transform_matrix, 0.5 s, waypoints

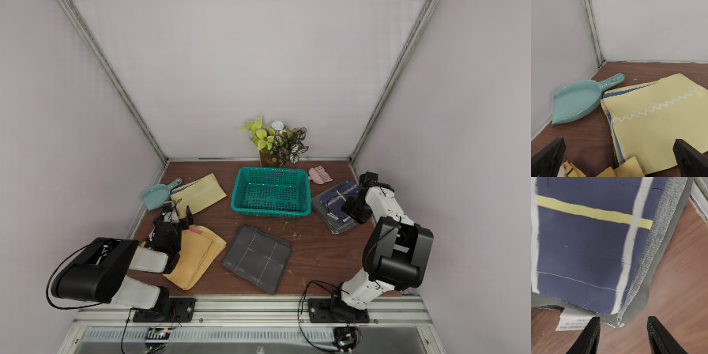R 326 -424 79, 14 -7 -99, -69 -72 -5, 42. L 347 343 97, 93 31 -18, 29 -95 -12, 96. Camera -54 -64 798, 65 1 -76, 0 -100 -1
right matrix: 0.707 -0.692 0.142 0.326 -0.691 -0.720 -0.068 -0.424 0.149 -0.050 -0.988 0.079; gripper: 0.042
left matrix: 0.210 0.295 0.932 0.347 -0.054 -0.949 0.312 0.343 0.976 -0.115 -0.183 0.097; gripper: 0.096

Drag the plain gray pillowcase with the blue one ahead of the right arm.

right matrix: 0.462 -0.880 0.110 0.293 -0.887 -0.457 0.071 -0.384 -0.012 -0.130 -0.991 0.084; gripper: 0.045
left matrix: 0.210 0.295 0.932 0.347 -0.054 -0.948 0.312 0.343 0.976 -0.115 -0.183 0.098
